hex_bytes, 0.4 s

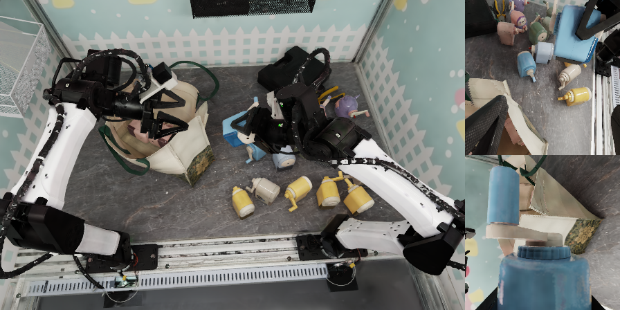R 29 585 395, -71 57 41, 59 80 -8, 57. L -118 543 413, 92 38 9, 18 -21 -96, 82. Camera 873, 0 87 49, 100 0 0

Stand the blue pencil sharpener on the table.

7FF7CC7FB8115FC340D1B6877554F1BFA8BB4DD160
